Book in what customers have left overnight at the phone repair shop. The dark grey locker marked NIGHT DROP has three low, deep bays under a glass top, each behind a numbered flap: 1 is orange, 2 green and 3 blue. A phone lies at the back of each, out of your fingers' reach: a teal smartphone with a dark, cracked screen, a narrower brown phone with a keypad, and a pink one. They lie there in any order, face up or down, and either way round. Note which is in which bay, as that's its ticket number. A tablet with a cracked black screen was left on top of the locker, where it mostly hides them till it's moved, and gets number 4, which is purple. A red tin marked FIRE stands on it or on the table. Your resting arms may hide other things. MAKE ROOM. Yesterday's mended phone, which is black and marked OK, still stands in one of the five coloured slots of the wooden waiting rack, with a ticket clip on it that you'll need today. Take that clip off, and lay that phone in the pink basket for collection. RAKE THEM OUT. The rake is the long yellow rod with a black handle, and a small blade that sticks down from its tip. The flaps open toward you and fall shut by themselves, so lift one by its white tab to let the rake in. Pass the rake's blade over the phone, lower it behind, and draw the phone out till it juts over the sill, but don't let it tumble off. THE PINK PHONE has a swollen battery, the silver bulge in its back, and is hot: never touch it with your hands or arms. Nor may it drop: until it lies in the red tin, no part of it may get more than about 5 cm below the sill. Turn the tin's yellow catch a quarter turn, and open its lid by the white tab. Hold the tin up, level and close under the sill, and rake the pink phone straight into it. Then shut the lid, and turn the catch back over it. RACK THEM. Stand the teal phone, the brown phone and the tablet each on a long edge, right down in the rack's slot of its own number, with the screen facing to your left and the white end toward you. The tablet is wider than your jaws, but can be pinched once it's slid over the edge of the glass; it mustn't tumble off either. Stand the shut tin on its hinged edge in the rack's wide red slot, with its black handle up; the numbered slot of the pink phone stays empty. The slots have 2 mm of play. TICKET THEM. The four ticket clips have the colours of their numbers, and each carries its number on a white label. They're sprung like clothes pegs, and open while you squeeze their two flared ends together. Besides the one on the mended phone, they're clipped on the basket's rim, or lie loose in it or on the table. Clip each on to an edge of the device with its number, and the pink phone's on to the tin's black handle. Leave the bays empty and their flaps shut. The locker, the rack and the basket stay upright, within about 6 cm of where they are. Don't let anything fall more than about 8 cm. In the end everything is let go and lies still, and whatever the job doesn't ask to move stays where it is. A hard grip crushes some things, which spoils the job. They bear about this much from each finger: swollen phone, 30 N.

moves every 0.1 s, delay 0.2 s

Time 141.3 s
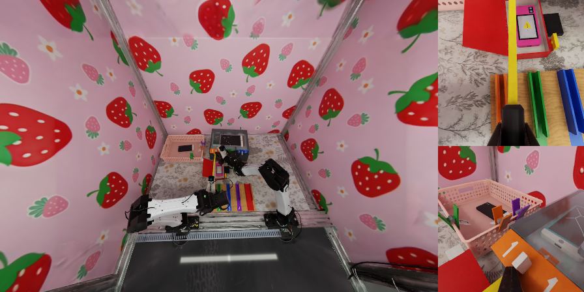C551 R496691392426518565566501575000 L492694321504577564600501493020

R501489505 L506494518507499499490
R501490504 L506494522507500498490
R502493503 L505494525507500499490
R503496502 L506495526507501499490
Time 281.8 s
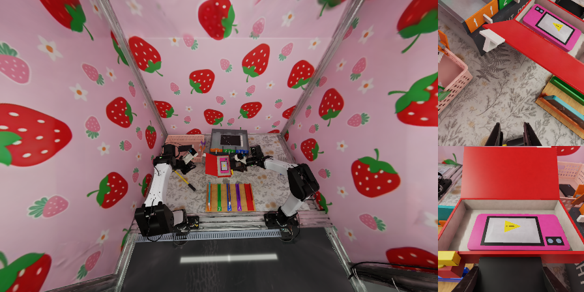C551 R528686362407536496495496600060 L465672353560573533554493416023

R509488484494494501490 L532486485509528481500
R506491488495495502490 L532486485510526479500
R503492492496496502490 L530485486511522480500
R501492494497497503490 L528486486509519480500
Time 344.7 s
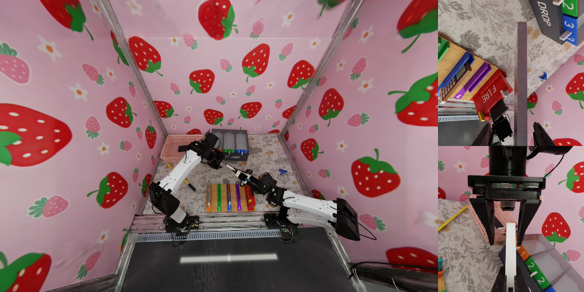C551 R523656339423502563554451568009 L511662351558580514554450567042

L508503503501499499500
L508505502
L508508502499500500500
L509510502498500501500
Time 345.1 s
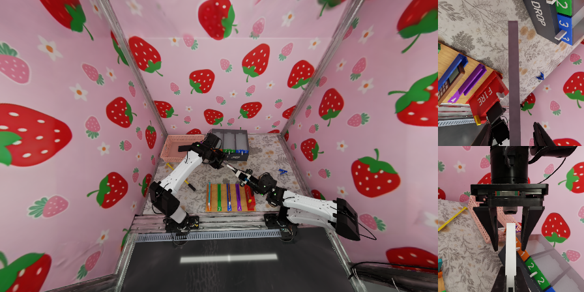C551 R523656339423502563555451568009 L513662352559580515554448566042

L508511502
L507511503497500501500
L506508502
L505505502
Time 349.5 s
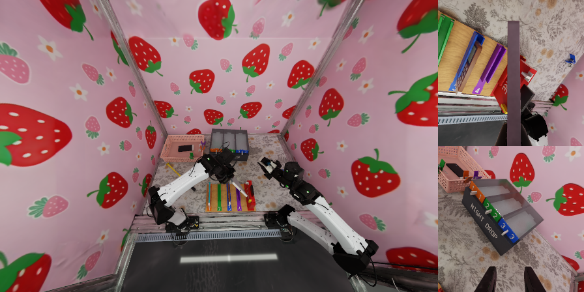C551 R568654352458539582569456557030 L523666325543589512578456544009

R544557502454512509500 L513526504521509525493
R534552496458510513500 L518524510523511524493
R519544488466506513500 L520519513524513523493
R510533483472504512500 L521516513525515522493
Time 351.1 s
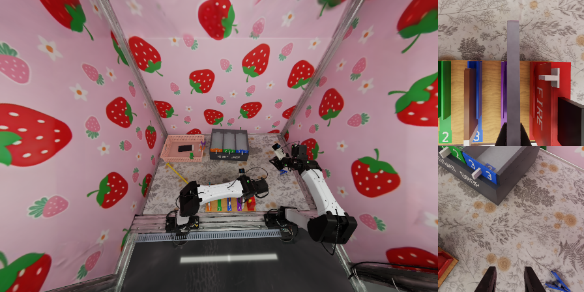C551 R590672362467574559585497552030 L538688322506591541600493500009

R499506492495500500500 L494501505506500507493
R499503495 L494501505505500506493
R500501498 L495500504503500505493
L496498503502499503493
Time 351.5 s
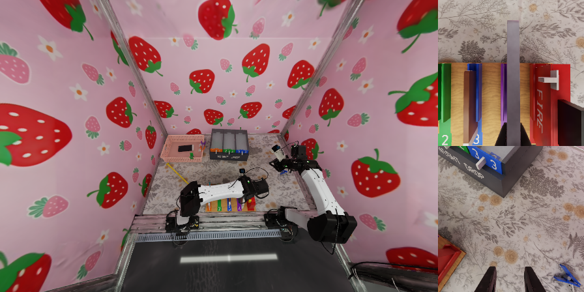C551 R590674359466577554585501552030 L538689323504590543600496499009

L498497502
L499499501
hold
hold
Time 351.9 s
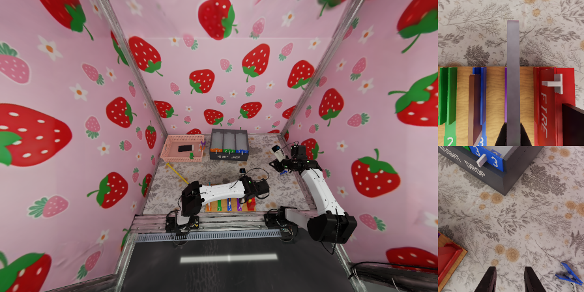C551 R590674359466577554585501552030 L537688324501589545600499500009

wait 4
L500501499
L499501499
hold
hold
L500504499499500501493
L501508500
L501509500499500502493
L501510500
L501510500499500502493
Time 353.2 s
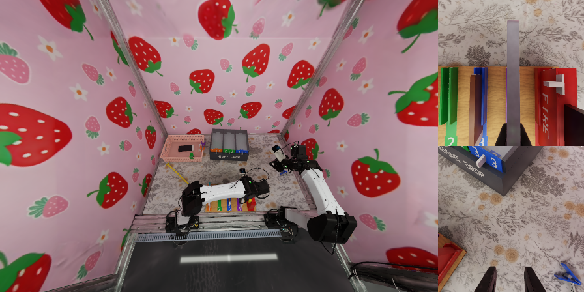C551 R590673359467577554586501552030 L537689324500589545600500500009

L501509500499500502493
L501510500
L502511500499500503493
L502509500
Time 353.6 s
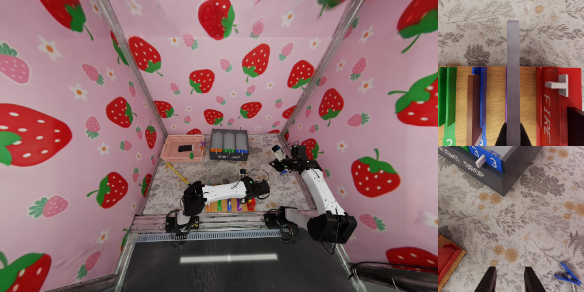C551 R590674359467577554586501552030 L538691324499589545600502500009

L501506500
L501502500
hold
hold
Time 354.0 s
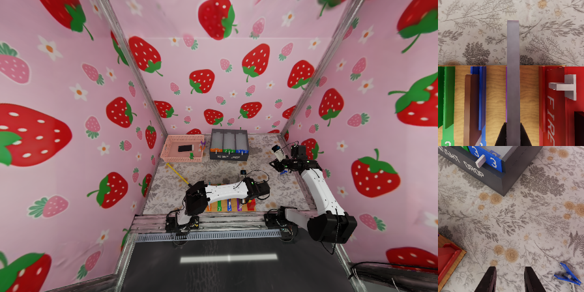C551 R590674359467577554586501552030 L538694324497590544600504500009

L499501499500500497493
L496502498501500494493
L496505497503500495493
L497501496504500495493
L498501496505500497493
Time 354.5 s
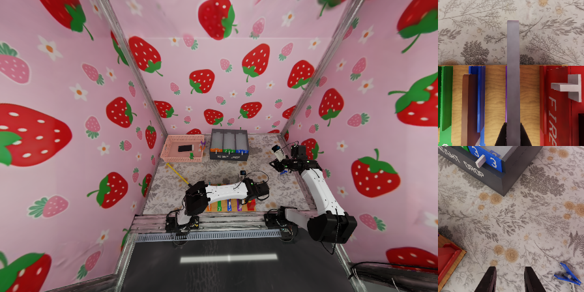C551 R590673359467577554586501552030 L537696324498589545600502500009

L499503496505500497493
L498503497503500497493
L498503498
L498503499
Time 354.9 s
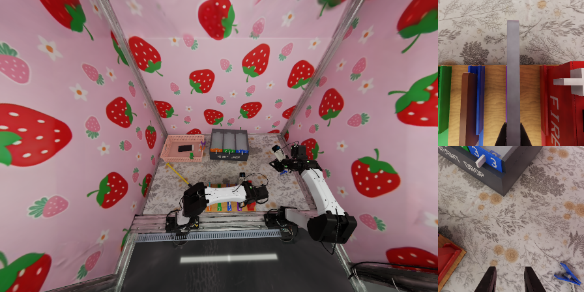C551 R590673359467577554586501552030 L537697322499587550600501500009

L499504499
L499504499
L499504499
L499504499500500499518
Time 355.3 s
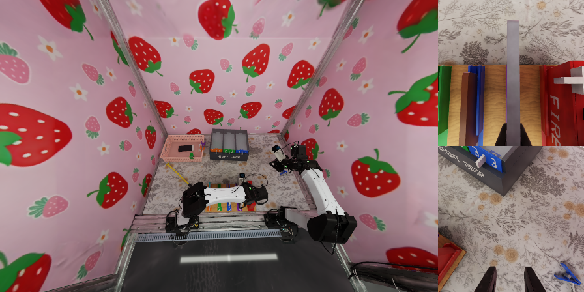C551 R590673359467577554586501552030 L537697322500587550600501500009

L499504499500500499518
L499503499500500499514
L497500498
L497498498
L497497498
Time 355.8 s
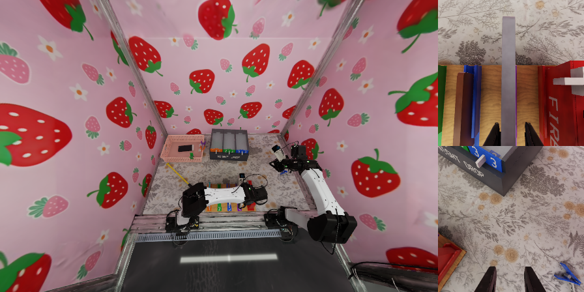C551 R590673359467577554586501552030 L538699322501586550600498500025

L498479488501503495500
L498463478502506491500
L499467481501506492500
L499479490501503495500
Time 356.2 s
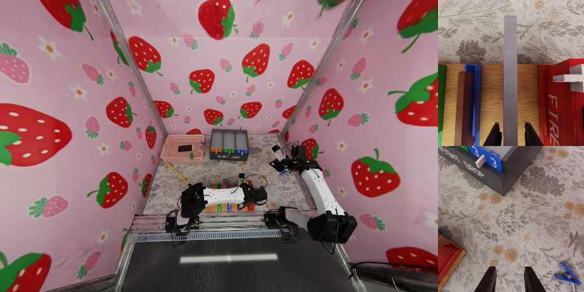C551 R590673359467577554586501552030 L537695320506586551600495497025

L497498499
L497508502500500504500
L497508502500500504500
L497508503500499504500
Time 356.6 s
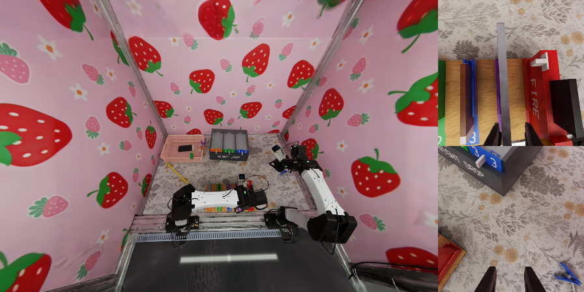C551 R590673359467577554586501552030 L538687316514585552599487494025

L498508502500500504500
L498507502500500503500
L499506502
L499503502
hold
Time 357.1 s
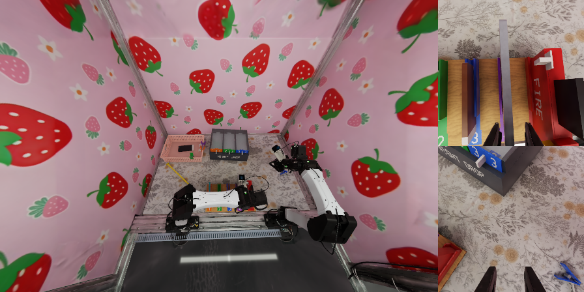C551 R590673359467577554586501552030 L537689316512585551599490494025

hold
hold
hold
R511513503498495489525 L494482503499501496500
R523526505497489477525 L486464507499502492500
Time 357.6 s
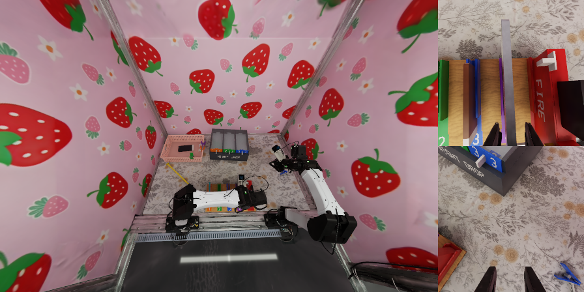C551 R590673359467577554586501552030 L537689316511585551599490494025

R532536507494484468514 L468463515496504494500
R538541506492481463500 L452466519493506497500
R541540506490478462500 L442477521491509501500
R542539506489475461500 L441488519490513504500
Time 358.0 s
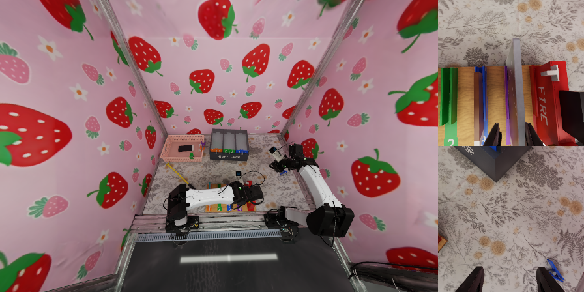C551 R596683361480586546576484563055 L529681323514585551599486495025

R543538506486473462500 L444492516490516503500
R544536507485471462500 L447491516492518500500
R544535507482470464500 L449489516495520497500
R544535506480469465500 L451488516497521496500
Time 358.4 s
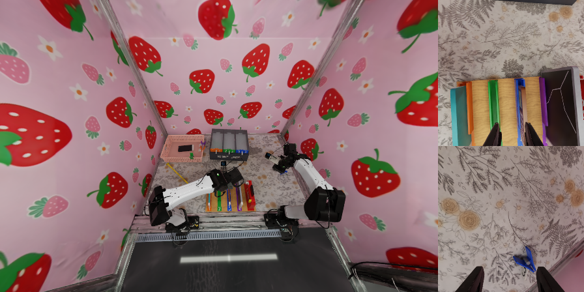C551 R607696364502595532549471582055 L506680333511590543599492492025

R540530504480472469500 L454487517501523494500
R536526501480474473500 L458487519504524493500
R528517499484480480500 L459487520508524493500
R522512498487485484500 L462485523512525493500
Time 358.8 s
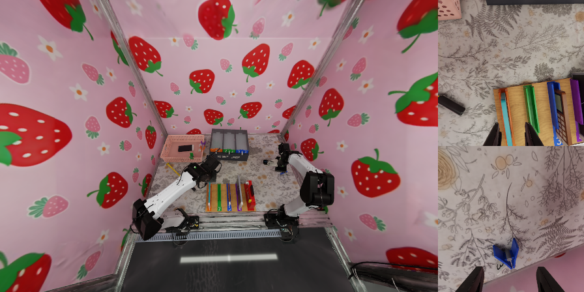C551 R617707367524595519515478596055 L484679340514591538598491484025

R516507497491490489500 L463483525516526494500
R512505495492494492500 L463481528519526495500
R508504494494496495500 L470481526521525497500
R506504494495498497500 L478480525522524498500
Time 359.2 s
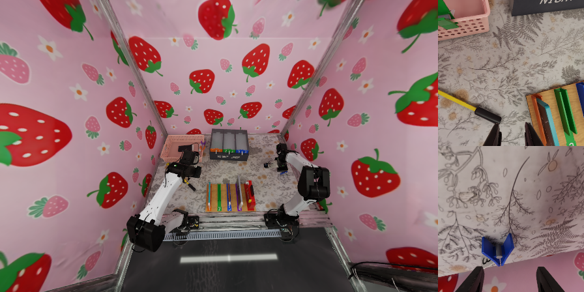C551 R622709369533593516501483599055 L463678348519589542596492473025

R505504492495499498500 L490481520520521499500
R504504492495500498500 L497481517518518498500
R504504492495500498500 L503483514514515498500
R503504492496501498500 L506485511512512497500
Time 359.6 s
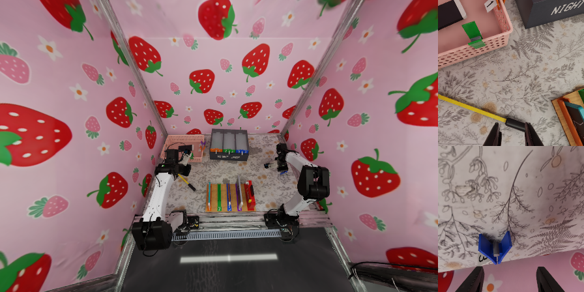C551 R623709370534593516498484599055 L453677353523584550592498461025

R502503493496501499500 L509486509509509496500
R501502494 L510486507509507496500
R500501495 L510487506508506496500
R500500498 L510487506507505496500
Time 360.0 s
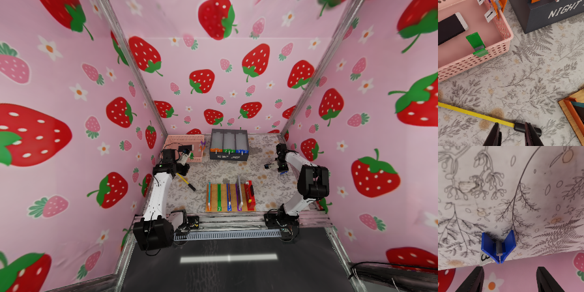C551 R624710368536593513498487599055 L451676354526582551589500455025

L510487506507504496500
L508488505506503496500
L506489503505503497500
L504492501503502498500
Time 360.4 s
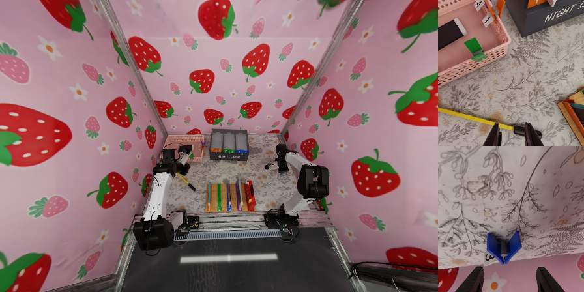C551 R624710368536593512498488599055 L453675355529580553588500453025

L502494501
L501496501
L500497501
L499497501
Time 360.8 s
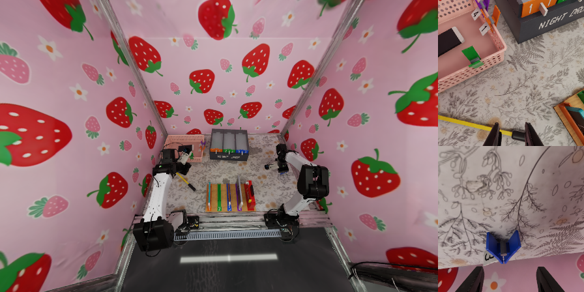C551 R624710368536593512498488599055 L454674355531578554587499451025

L499497501
L499497501
L499498501
hold
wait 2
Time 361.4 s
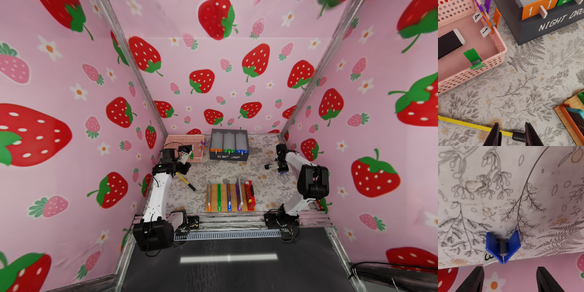C551 R624710368536593512499488599055 L454673356531577555587500451025

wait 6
R502512498497501501500
R505525496493503501500
R507530496491503502500
R508529498491503502500
R505516501496502501500
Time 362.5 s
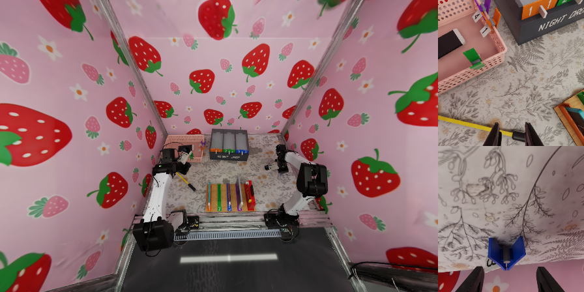C551 R625716366535594504501495600055 L454673355531577555587499451025

R502507503
R500502502
hold
hold
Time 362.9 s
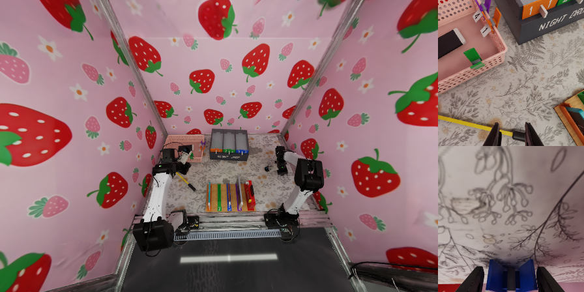C551 R627720366535594500503499600055 L454673356531578555587500451025

hold
R499501500499500501460
R499501500499500501460
R499501500499500501477
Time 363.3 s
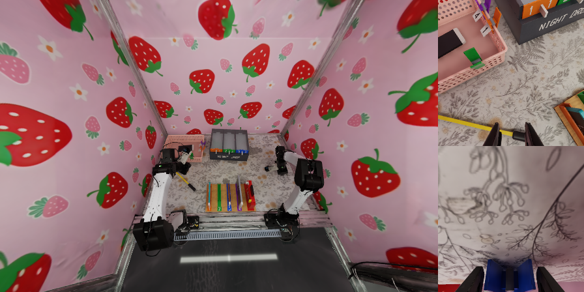C551 R627720367535594500503499600038 L454673356531578555587500451025

R499501498499500501493
R499501497499500501493
R499501497499500500493
R499492497
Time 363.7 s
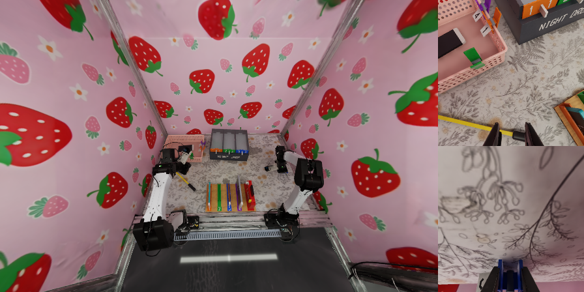C551 R627720367535594500503499600022 L454673356531578555587500451025

R499483497
R499475498
R499468500
R499473500
R499479498
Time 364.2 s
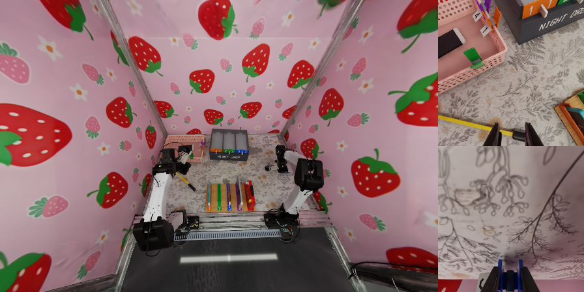C551 R627717367534594498503501600022 L454673356531578555587500451025

R499486498
R499490498
R499490500
R499490501
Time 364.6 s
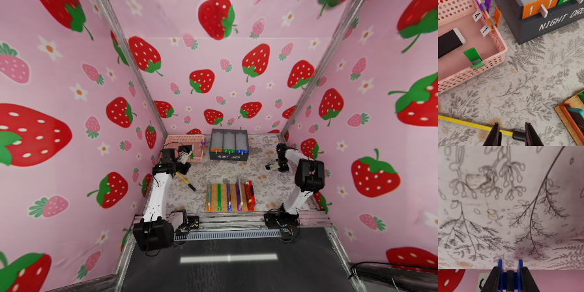C551 R627715366534594497503502600022 L454673356531578555587500451025

R499491501
R500493501
R500497500
hold
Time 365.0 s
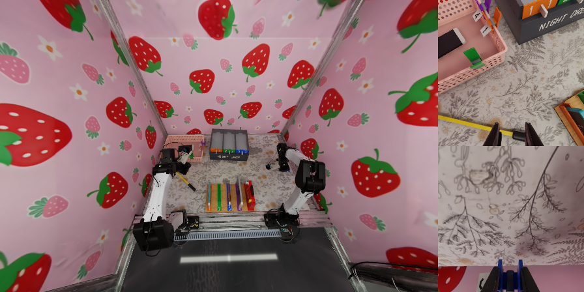C551 R627712366534594499503500600022 L454673356531578555587500451025

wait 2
R494478498504502498490
R488455496509504496490
R483435494513506495490
R481425494515507494490
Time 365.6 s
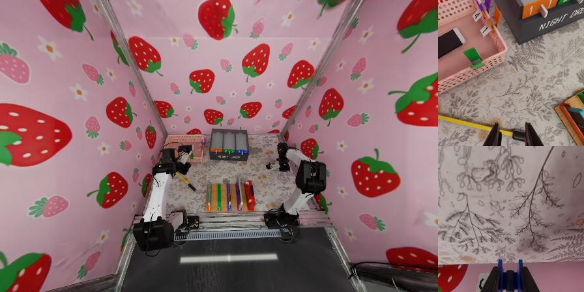C551 R626708365535594501505497600022 L454673356531578555587500451025

R482428491514509494490
R483434488511510495490
R480439485512511496490
R477440484514513497490
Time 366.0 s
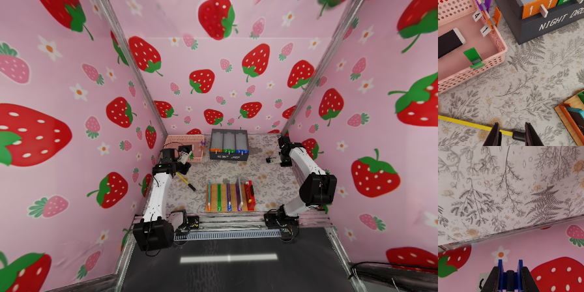C551 R618683365539591518510477597022 L454673356531578555587500451025

R464453479518517499490
R454465476522522501490
R445483474525525504490
R443493475528529507490
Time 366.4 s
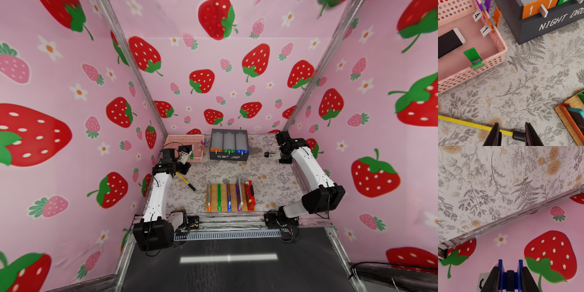C551 R606665360540586530520460589022 L454673356531578555587500451025

R444500477531531511490
R444503478532532514490
R444502481534532519490
R443500482536531522490
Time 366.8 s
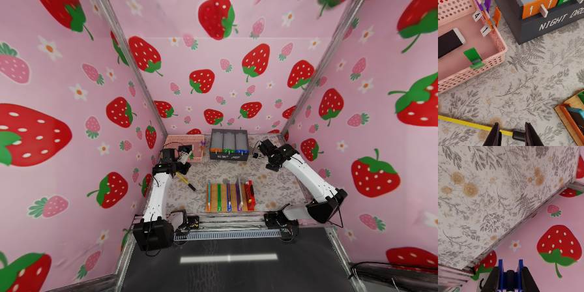C551 R583664350538582543541443572022 L454673356531578555587500451025

R442500483535530526490
R440501484534528529490
R437502486533526532490
R435500487532525536490
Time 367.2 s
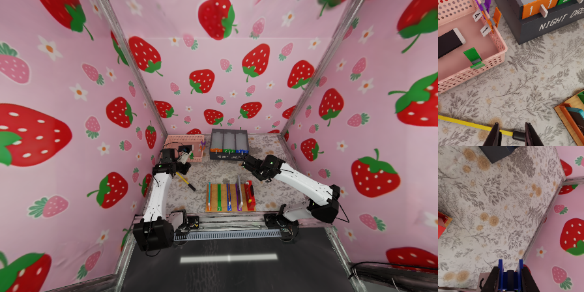C551 R563663341529576559568441543022 L454673356531578555587500451025

R433498488531523540490
R430495489529520545490
R430496489526518548490
R429498489524515550490
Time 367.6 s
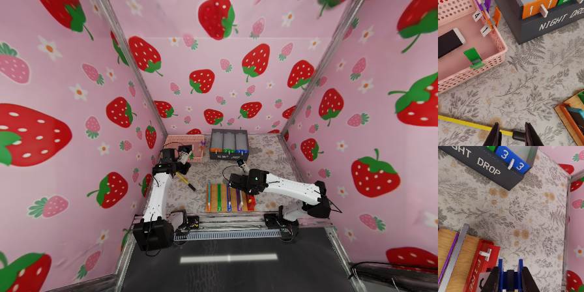C551 R543665332516568571590461517022 L454673356531578555587500451025

R430510489520513550490
R430522489517512550490
R450540495512509529490
R465550501509506510490
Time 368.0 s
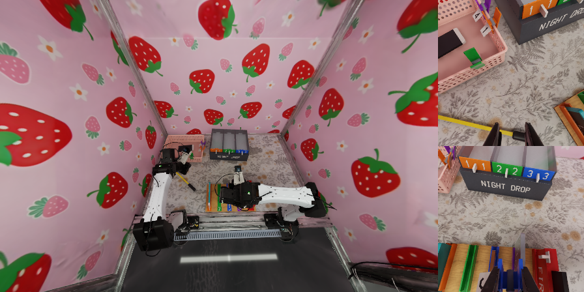C551 R524668326495559580600504503022 L454673356531578555587500451025

R484551505507504496490
R497549505506502489490
R503538502506501489490
R503529501506500490490
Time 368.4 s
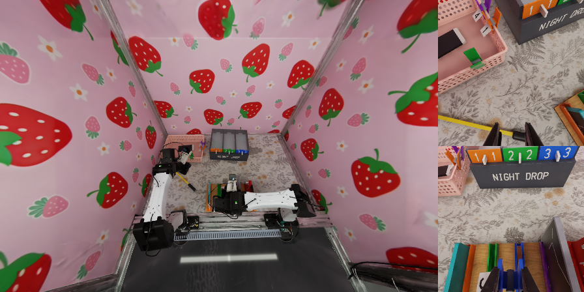C551 R518684325498558582600506498022 L454673356531578555587500451025

R500517501506499494490
R499510502506499496490
R498505502506499498490
R498504503506499498490
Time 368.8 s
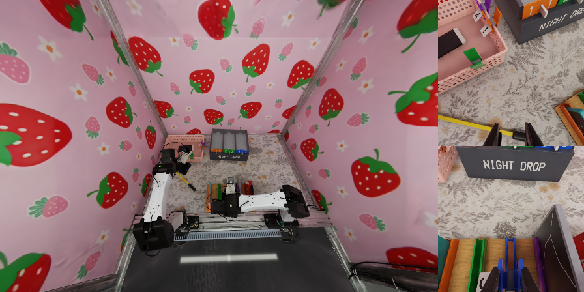C551 R519690325502558582600499498022 L454673356531578555587500451025

R498504502506499498490
R498504502506499497490
R498504502505499497490
R499503502504500498490
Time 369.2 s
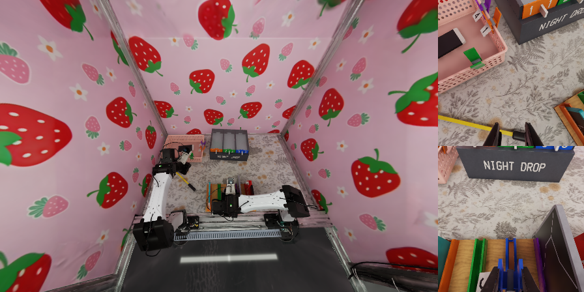C551 R519690325502556583600499499022 L454673356531578555587500451025

hold
hold
hold
hold
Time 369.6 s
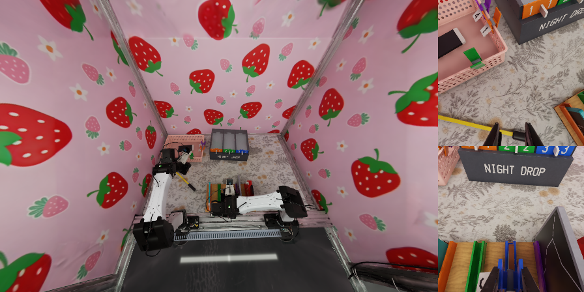C551 R519691325503553585600497499022 L454673356531578555587500451025

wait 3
R499501499
R499510497499499496490
R499520495499498493490
R499522495499498492490
R500520496499498493490
